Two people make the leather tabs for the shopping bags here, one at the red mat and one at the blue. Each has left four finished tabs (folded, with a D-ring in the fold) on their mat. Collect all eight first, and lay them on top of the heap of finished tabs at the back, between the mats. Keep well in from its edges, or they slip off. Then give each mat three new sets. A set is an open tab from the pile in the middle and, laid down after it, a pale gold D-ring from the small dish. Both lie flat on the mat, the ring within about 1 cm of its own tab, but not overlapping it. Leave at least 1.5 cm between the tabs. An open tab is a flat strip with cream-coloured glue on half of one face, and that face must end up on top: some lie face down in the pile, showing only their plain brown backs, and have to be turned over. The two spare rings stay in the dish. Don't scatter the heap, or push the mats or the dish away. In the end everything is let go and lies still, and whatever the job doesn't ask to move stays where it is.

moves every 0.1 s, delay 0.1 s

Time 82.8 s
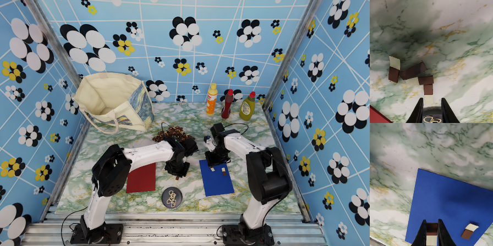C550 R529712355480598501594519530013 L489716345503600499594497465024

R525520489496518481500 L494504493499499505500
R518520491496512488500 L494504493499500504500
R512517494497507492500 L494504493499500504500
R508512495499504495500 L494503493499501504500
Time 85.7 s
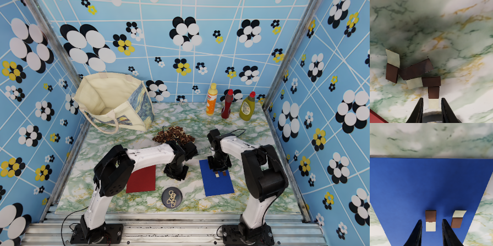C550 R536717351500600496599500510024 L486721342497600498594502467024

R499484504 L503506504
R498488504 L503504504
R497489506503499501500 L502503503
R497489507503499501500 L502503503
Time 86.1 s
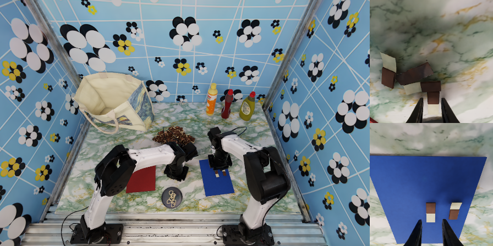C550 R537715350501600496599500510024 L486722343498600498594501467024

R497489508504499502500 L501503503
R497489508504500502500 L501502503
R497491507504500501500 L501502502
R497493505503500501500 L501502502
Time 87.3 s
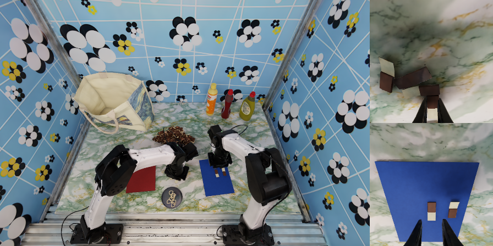C550 R536712352500600499599501510024 L487723343499600499594501467013

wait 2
L499493500499500500506
L499485500
L499478499
L501472500
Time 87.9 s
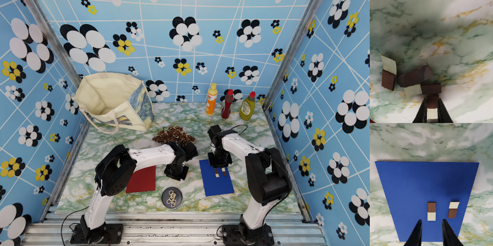C550 R536712352500600499599501510024 L486722343498600498594502467013

L501475500
L502479500
L502483500
L503483501502500497500
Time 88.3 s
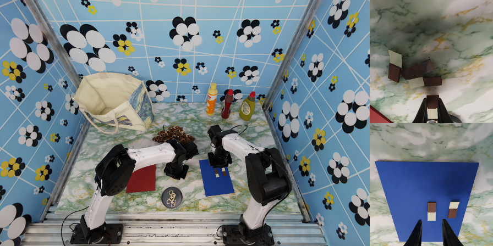C550 R536712352500600499599501510024 L486720343496600497594503467013

L504483502502500497500
L504483502502500496500
L504484502502500496500
L504487502502500497500
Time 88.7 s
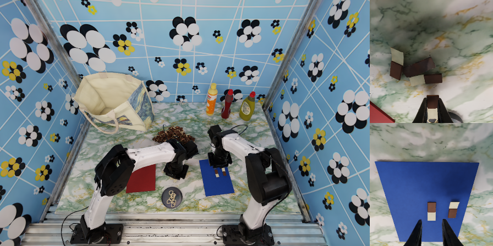C550 R536712352500600499599501510024 L486718343496600497594503467013

L503492501
L501498500
L500502499
L500502499
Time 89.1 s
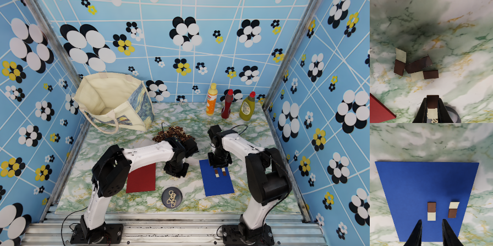C550 R536712352500600499599501510024 L487715344498600499594501467013

L500502499
L500502499
L500502499
L500502499
L500502499
L500502499
L500502499
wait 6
R500500500500500500506 L500500499
R500500500500500500506 L500499499
L492497501500499500500
L485496502500497500500
R494500497500499500500 L465495506500493500500
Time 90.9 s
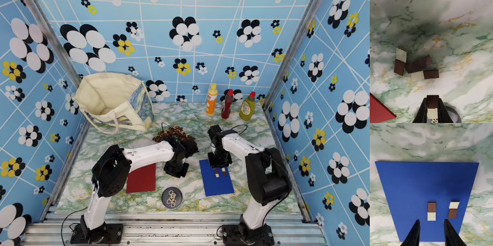C550 R536712352500600499599501510030 L486715343498600498594502467013

R488501494500497500500 L450492512501489499500
R472501486500495500500 L433491519502485498500
R458501478500492500500 L426491522503484497500
R443502470500490500500 L421494522504484497500
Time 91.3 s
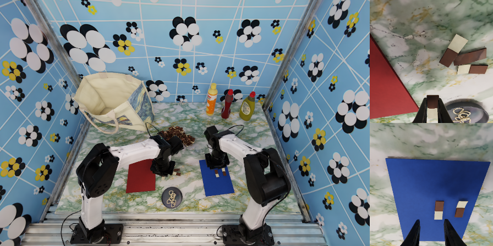C550 R531712350500600499599501514030 L467715345496600496598503481013

R435503465500490500500 L421495521504485497500
R430504462499490500500 L429499520504488498500
R426505463500491500500 L437502519503490498500
R429507465499492499500 L455507514503495498500
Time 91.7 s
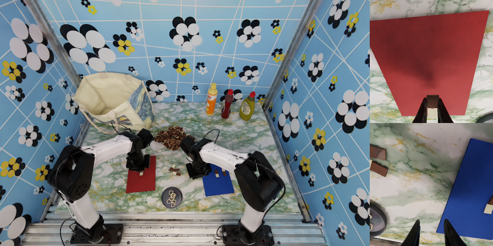C550 R508711339498600500595502531030 L440714351498600496600502504013

R434510465498493498500 L469511510503498499500
R447511470498495497500 L486511507503502499500
R458512475498496497500 L495511507504503499500
R477515483498499496500 L499509507503503499500
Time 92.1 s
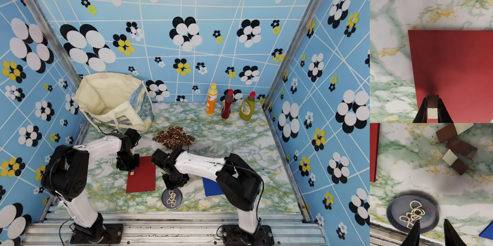C550 R484711329497600501591503542030 L430718353498600496600502510013

R490517489498500496500 L499509505
R499517494498501496500 L499508504
R501515497498500496500 L498509502
R501513497499500497500 L497508501
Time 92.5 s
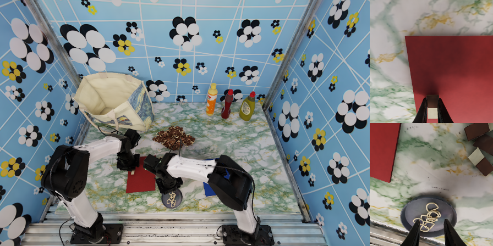C550 R479713326498600500590502543030 L430719354499600498600501509013

R501512497 L497507500
R500510497 L497506500
R501510497 L497506500
R501510497 L497506500
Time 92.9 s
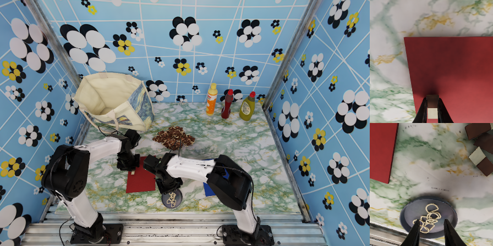C550 R479714326498600500591502542030 L430720354499600499600501508013

R501510497 L497505500
R501509497 L498503500
R502507498
R502504500
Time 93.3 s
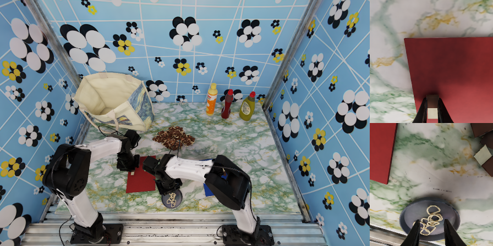C550 R479716325499600499590501543030 L429721354499600498600501507013

R502502500
R503502500
R503502500
R503502500
hold
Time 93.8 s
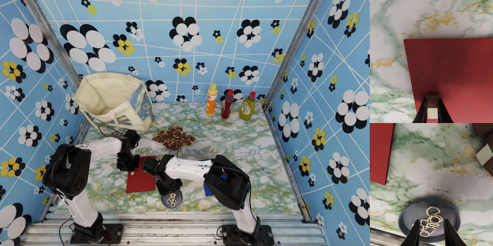C550 R479716325500600499590501543030 L429721354499600498600501507013

hold
hold
R502502497499502500500 L500500500500499500514
R504504494500505500500 L500499500500499500511
R506506491500507500500 L500492500500499500506
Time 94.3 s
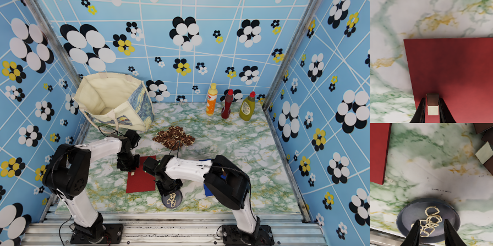C550 R480717324501600499591500542030 L429721354499600498600501507021

R505504489500508501500 L500485500
R500499493501506502500 L501476501
R495494498502504504500 L501468502
R493491501502502504500 L501469504
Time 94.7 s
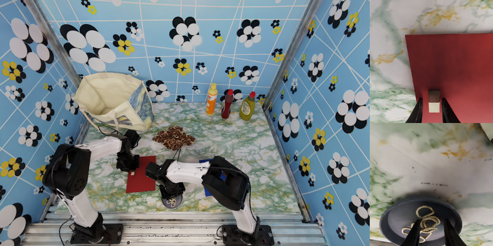C550 R483721321504600497593497537030 L429719353498600496600502507025

R494491501502501504500 L501474503503500499500
R494491500502501504500 L500482501
R494491500502500504500 L501486501
R494491500501500504500 L501486503
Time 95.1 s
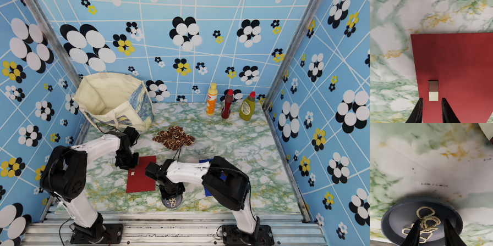C550 R483721321503600497594498535030 L429716353498600496600502507025

R495492501501500503500 L501486504503500499500
R497496501 L502488504503500499500
R498501500 L501492503
R499505500 L500497501
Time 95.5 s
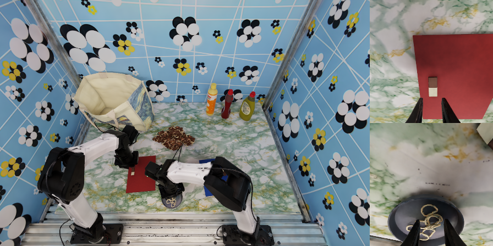C550 R482720322501600499594500535030 L429712354499600498600501507025

R500507499
R501506499
R501505499
R501504499
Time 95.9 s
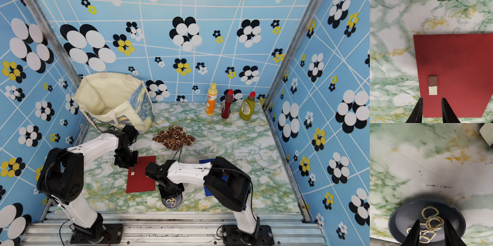C550 R481721322500600499594500535030 L429712354499600498600501507025

R501504499
R502504498
R502504498
R502504498
R501503499
R501503499
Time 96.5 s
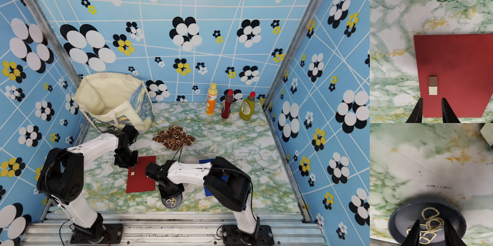C550 R481721322500600499594500535030 L429712354499600498600501507025

R501503499
R501503499
R501503499
R501503499
R501502499
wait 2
R500501499500500500482
R500501499500500500482
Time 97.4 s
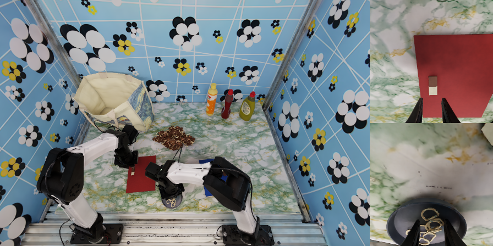C550 R482721322500600499594500535026 L429712354499600498600501507025

R500501499500500500490
R500501500500500500492
R500501500500500500492
R500501500500500500493
R500493500
R500485501
R501478502
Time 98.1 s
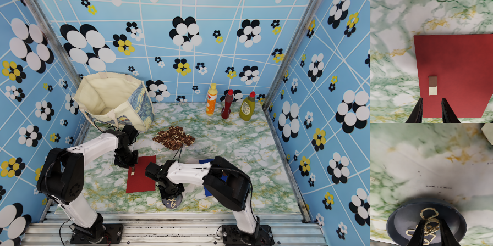C550 R482721322500600499594500535020 L429712354499600498600501507025

R501471502
R498473504
R497476504
R497479504501500503490
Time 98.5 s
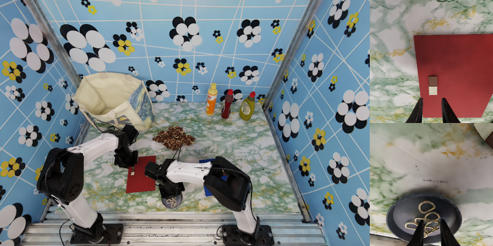C550 R483719321503600497594498535020 L429712354499600498600501507025

R496480505502500504490
R495480505502500504490
R494481506502500505490
R495483505502500504490
